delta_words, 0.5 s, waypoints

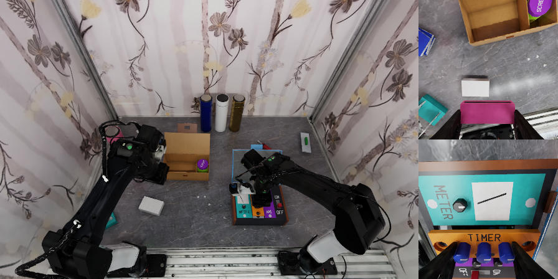R 198 786 334, -2 100 -2, 2 2 100, 66. L -180 671 363, 6 97 23, 97 0 -25, 59. Camera 882, 1 78 62, 100 -1 0

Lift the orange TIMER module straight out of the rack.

R right 1 up 55 away 1 tipaway 1 close 9 L right 0 close 11
